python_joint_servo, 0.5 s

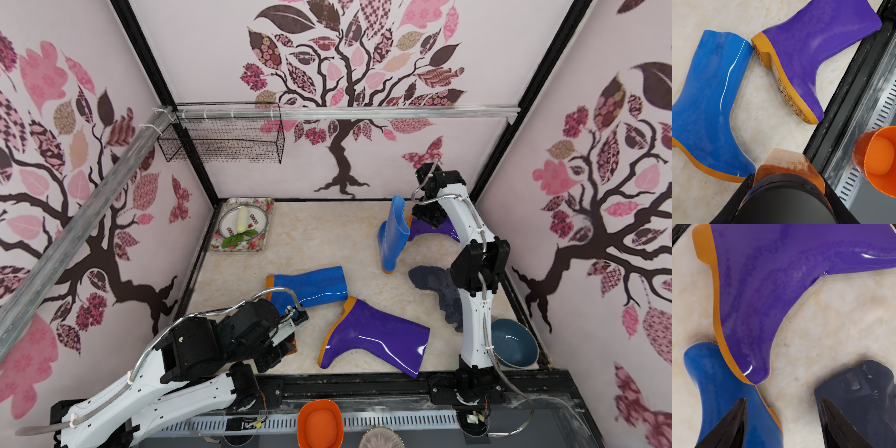R joints 7 132 136 -82 12 50, 484 -275 160, 23 -19 -96, -68 -73 -2, 53. L joints -62 39 58 -77 -2 2, 80 172 217, 31 -45 -84, -87 -48 -6, 43. Camera -123 60 882, 64 -1 -77, -2 -100 0
right.servo_j([0.129, 2.297, 2.374, -1.437, 0.217, 0.865])
right.gripper.move(0.053)
left.servo_j([-1.084, 0.682, 1.014, -1.338, -0.042, 0.030])
left.gripper.move(0.043)

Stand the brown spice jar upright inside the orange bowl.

right.servo_j([0.151, 2.433, 2.463, -1.379, 0.176, 0.934])
left.servo_j([-1.794, 0.794, 0.917, -1.115, -0.173, -0.268])
left.gripper.move(0.000)
